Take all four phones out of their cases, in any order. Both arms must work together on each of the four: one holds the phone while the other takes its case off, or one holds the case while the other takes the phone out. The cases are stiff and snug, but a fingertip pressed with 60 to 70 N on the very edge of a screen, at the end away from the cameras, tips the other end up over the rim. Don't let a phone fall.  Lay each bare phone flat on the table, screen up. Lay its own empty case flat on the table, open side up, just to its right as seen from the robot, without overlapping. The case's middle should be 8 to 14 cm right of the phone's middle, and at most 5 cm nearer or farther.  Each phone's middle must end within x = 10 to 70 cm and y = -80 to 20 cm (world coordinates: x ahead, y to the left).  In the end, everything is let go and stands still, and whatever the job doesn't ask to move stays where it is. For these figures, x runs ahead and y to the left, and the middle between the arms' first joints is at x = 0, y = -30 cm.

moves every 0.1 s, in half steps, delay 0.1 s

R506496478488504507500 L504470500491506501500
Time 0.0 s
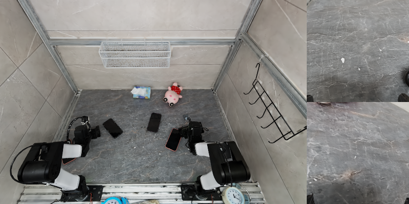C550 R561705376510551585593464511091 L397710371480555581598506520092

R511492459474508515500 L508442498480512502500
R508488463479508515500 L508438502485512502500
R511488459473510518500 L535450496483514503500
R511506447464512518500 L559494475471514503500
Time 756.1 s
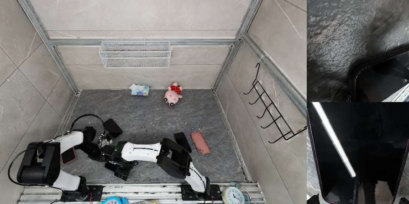C550 R466715307499600495540505592080 L433716319550584478578446469013

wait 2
L498502501
L497504499498500501500
L499504498496500500500
L498506497
L499508494493500500500
L501510490491500501500
L501514481489502502500
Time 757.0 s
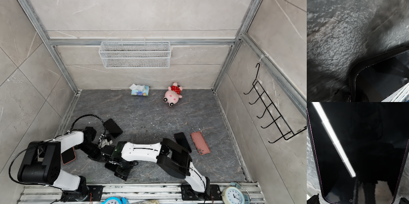C550 R466715307499600495540505592080 L433717318550583476578445470013

L501514474487502501500
L500516477489502502500
L498520480492502502500
L497524483493502504500
L496530486496504505500
L494536490498504508500
L493540492501506509500
L491544493502506511500
L491548493502506511500
L493546495503506510500
L492546498503506510500
L492544498503506510500
L492544498504506511500
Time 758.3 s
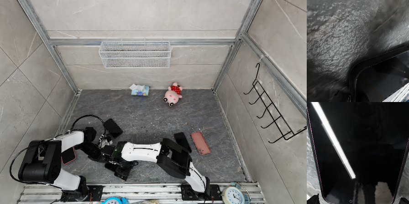C550 R466715307499600495540505592080 L434717318550583475578444471013

L490544499504506511500
L492544498504506511500
L490544499504506511500
L490544499504506511500
L490544499504506511487
L492544498503506510487
L490544499504506511489
L490548494501506513493
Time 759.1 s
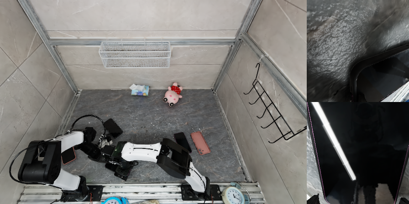C550 R466715307499600495540505592080 L434717318551583476577444470008

L488546495501506513494
L489546493501506513500
L488544495501506513500
L490544494501506513500
L488544495501506513499
L490544494501506513499
L490544494501506513499
L490544494501506513500
L490544494501506513500
L490544494501506513500
L488544495501506513500
L488544495501506513500
L490544494501506513500
L489544493500506512500
L490544494501506513500
L488544495501506513500
L490544494501506513500
L490544494501506513500
L490544494501506513500
L488544495501506513500
L490544494501506513500
L490544494501506513500
L490544494500506512500
L488544495501506513500
L490544494501506513500
L489544493501506513500
L490544494500506512500
L488544495501506513500
L490544494501506513500
L490544494501506513500
L490544494500506512500
L490544494501506513500
L490548494501508513500
L487550494501508513500
L488552495502508515500
L486554496504508514500
L487552498505508516500
L488552500505508516500
L488552500505508516500
L488552500505508516500
L488552500505508516500
L488552500505508516500
L488552500505508516500
L488552500504508514500
L488554500505508516500
L487558501505510516500
L486560499506510518500
L486562499506510518500
L486562499507510517500
L486562499506510518500
L486562499507510517500
L487562501507510517500
L486562499506510518500
L486562499506510518500
L486562499507510517500
L486562499507510517500
L500500500500500500500
hold
L497504495
L497506495
L497506495
L499524491499504505500
L501544490500506507500
L501556490502508508500
L499566487502510511500
L498572492504510511500
L498576492508512514500
L495580491508512514500
L495586491509514516500
L495586491509514516500
L493588492509514516500
L492588491509514516500
L493586492509514516500
L493584492509514516500
L493584492509514516500
L493582492509514516500
L491582493509514516500
L491582493509514516500
L491580493509514516500
L491580493509514516500
L490578494509514516500
L490578494509514516500
L490576494509514516500
L490576494509514516500
L490576494509514516500
L488574495509514516500
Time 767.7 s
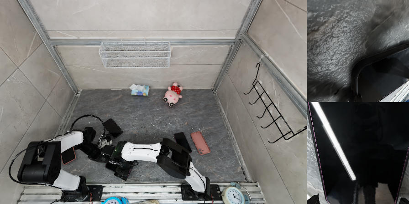C550 R466715307499600495540505592080 L434716318551583477577444470002

L488574495509514516500
L488572495509514516500
L488572495509514516500
L486572496509514516500
L488572495509514516500
L489578493509514516500
L490586492510516517500
L489588493510516517500
L489590493510516517500
L489590493510516517500
L489590493510516517500
L489590493510516517500
L489590493510516517500
L489590493510516517500
L489590493510516517500
L489590493510516517500
L489590493510516517500
L489590493510516517500
L489590493510516517500
L491578493509514516500
L494568494508512514500
L495554496507510512500
L498542497505508509500
L499534498503506510500
L502524499502506508500
L501526497500506507500
L501530490500506507500
L501530490500506507500
L501530490500506507500
L500500500500500500500
hold
L499500503
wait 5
L501500502500502500514
L501498502500500500512
L500496500502500503509
L499492503503498505500
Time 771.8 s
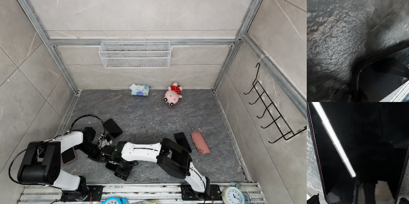C550 R466715307499600495540505592080 L434716318551583477577444469013

L498494501
L498494501
hold
hold
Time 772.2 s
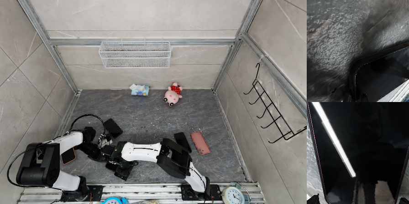C550 R466715307499600495540505592080 L434715319551583478577444468013

hold
hold
hold
hold
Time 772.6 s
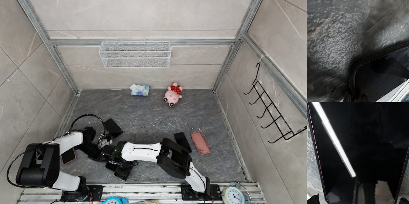C550 R466715307499600495540505592080 L434715319550584478578445469013

hold
hold
hold
hold
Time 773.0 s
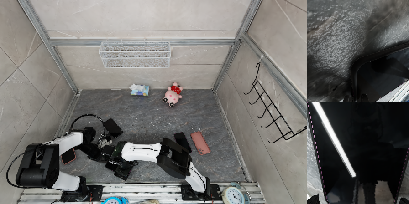C550 R466715307499600495540505592080 L433715318549584478578446470013

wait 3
L503494501499500503500
L506486499501500506500
L511488498501500506487
L513492502502498503487
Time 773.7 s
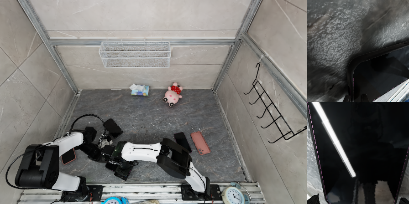C550 R466715307499600495540505592080 L435714318548585478579448468003

L510498506
L506504506
L502506508
L501506509
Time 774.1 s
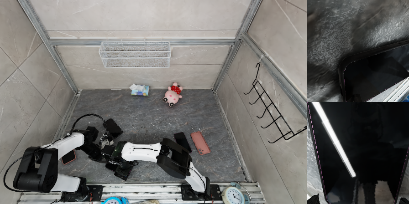C550 R466715307499600495540505592080 L436714317547585477580448469000

L501506509
L500506507
L500506507
L501506506
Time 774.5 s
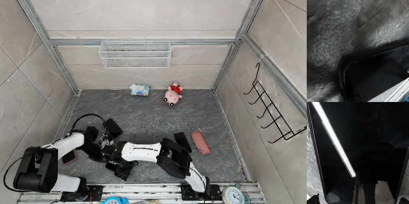C550 R466715307499600495540505592080 L436714318547585478580448469000

L500506504
L499504503
hold
hold
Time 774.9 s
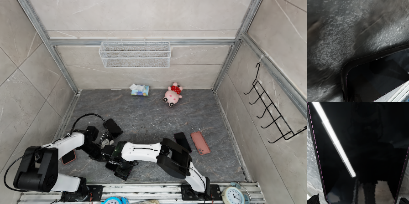C550 R466715307499600495540505592080 L436714318547586479580448469000

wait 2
L501504495498502501500
L503506494496502500500
L500506493494502501500
L500506493494502501500
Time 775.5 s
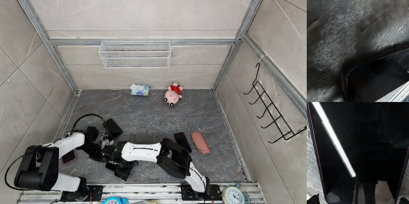C550 R466715307499600495540505592080 L436715318547585478580448469000

L502506492494502501500
L503508489494502501500
L502512480489504502500
L501514474488504503500
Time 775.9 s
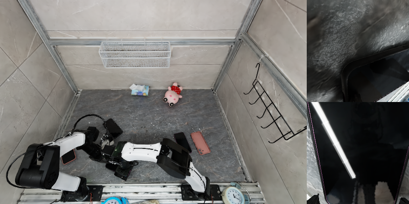C550 R466715307499600495540505592080 L436715317548585476580447471000

L499516470488504503500
L497518474491506505500
L494522478492506507500
L493524483498506508500
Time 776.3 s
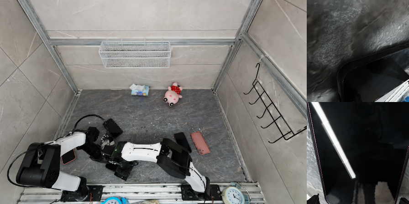C550 R466715307499600495540505592080 L437715317549584475579445471000

L492526491501506509500
L491530496503506510500
L491530496503506510500
L491530496503506510500
L489530497503506510500
L489530497503506510500
L489530497503506510500
L488530495504506511500
L488530495504506511500
L489530497504506511500
L489528497502506511500
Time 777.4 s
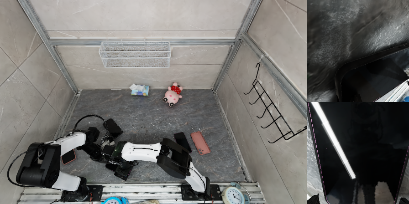C550 R466715307499600495540505592080 L437715317550583475578445471000

L488534495503506512500
L488538495504508514500
L485542495504508514500
L485548495505508516500
L484548496505508516500
L484546496505508516500
L484544500506508515500
L484544500507508517500
L483544498507508517500
L481542499507508517500
L482544501507508517500
L481544499506508518500
L481544499506508518500
R501500502 L486532499502504508500
R502500503 L492522498500500500500
L495508496503500501500
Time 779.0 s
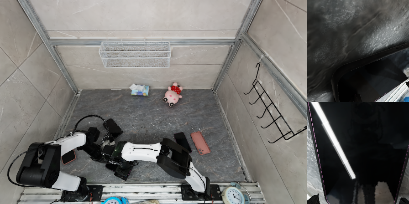C550 R466715307499600495540505592080 L438715317551582475577443472000

L498498497507502505500
L496498498507504508500
L495500499507502508500
L496502500
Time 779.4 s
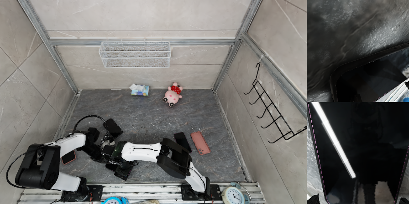C550 R466715307499600495540505592080 L438715317552582477577443471000

L496502500
L496502500
L496502500
L496502500
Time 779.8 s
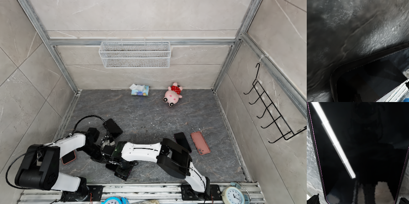C550 R466715307499600495540505592080 L438715317551583477577444471000

L496500500
hold
hold
hold
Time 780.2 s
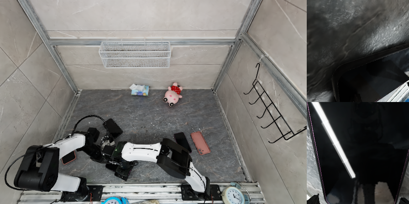C550 R467715307499600495540505592080 L438715317550584478578445470000

hold
L496494500
L490488503
R498498501 L485488506498502501514
R499496503 L483488510498502501512
R500496504 L481490516500502500509
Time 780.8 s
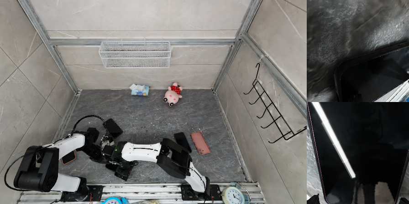C550 R467715307499600495540505592080 L437715317549584477579446470008

R500496504 L485494514
R499496503 L490500511
R498496501 L492504510
R498496501 L494508510
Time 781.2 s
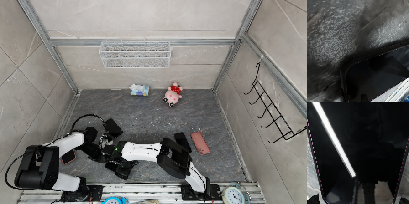C550 R467715308499600495540505592080 L435714317549584477578446470013

R498496501 L494512510
L494512510
L494510510
L494510510
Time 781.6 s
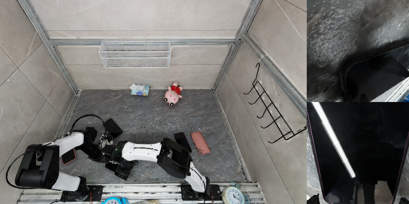C550 R467715308499600495540505592080 L435715317550584477578445470012

L494510510
L494510510
L494510510
L494510510
L494510510
L496502505
L497494499
R494500501 L491494505
R492500502 L487496510
R490500503 L485496514
R490502503 L483496515
R494506501 L486502515
